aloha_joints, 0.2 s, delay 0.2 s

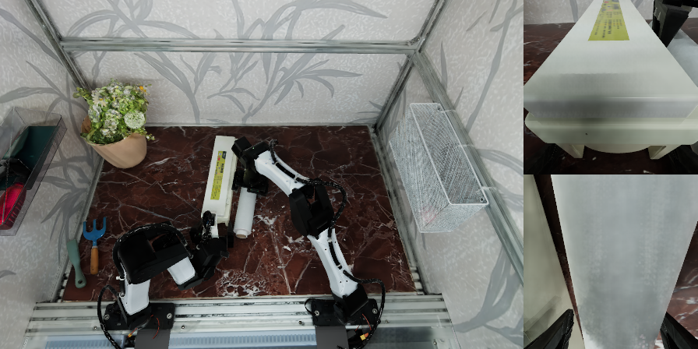R joints 33 140 123 -67 -7 42, 402 -13 36, 1 15 -99, -15 -98 -15, 78. L joints -56 111 20 62 -49 -22, 284 100 26, 94 -6 -35, -7 -100 0, 95. Camera -136 -26 991, 54 -3 -84, -2 -100 3
[-0.972, 1.930, 0.345, 1.084, -0.848, -0.384, 1.00, 0.573, 2.440, 2.149, -1.174, -0.128, 0.740, 0.82]

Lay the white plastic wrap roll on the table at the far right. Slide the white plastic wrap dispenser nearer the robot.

[-0.915, 1.967, 0.376, 1.119, -0.775, -0.343, 1.00, 0.578, 2.444, 2.125, -1.149, -0.123, 0.743, 0.82]
